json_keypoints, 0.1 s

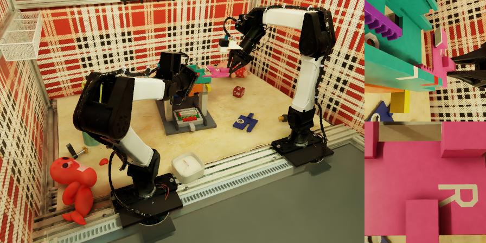R 313 -174 215, 8 54 -84, 99 -14 0, 18. L 245 30 240, 58 -77 -28, -11 -41 91, 31. Camera -517 394 640, 75 -32 -58, -39 -92 0
{"right": {"points": [303.8, -238.7, 316.0, 294.3, -171.3, 215.3, 331.7, -176.8, 215.2]}, "left": {"points": [175.5, 122.5, 272.9, 242.0, 19.9, 262.9, 247.5, 40.6, 216.7]}}

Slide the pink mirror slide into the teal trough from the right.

{"right": {"points": [302.1, -236.6, 314.1, 301.0, -170.4, 213.5, 320.8, -173.2, 213.4]}, "left": {"points": [175.5, 122.5, 272.8, 241.9, 19.7, 263.2, 247.6, 40.8, 216.2]}}
